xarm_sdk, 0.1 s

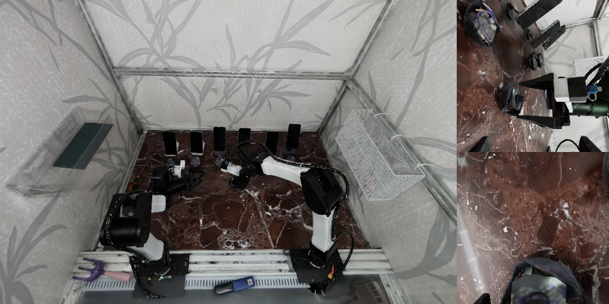R 344 1 50, 16 41 -90, 93 -36 0, 68. L 327 164 121, 49 -85 -21, -8 -28 96, 72. Camera -122 76 854, 63 -5 -78, -4 -100 3
right.set_servo_cartesian([344.0, 1.0, 50.4, 179.7, -25.9, 68.8])
right.set_gripper_position(609)
left.set_servo_cartesian([326.6, 163.9, 121.3, 102.2, -11.9, 27.4])
left.set_gripper_position(650)

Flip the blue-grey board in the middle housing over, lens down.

right.set_servo_cartesian([343.7, 0.8, 50.3, 179.8, -25.8, 68.8])
right.set_gripper_position(567)
left.set_servo_cartesian([326.6, 163.9, 121.4, 102.2, -11.9, 27.4])
left.set_gripper_position(648)
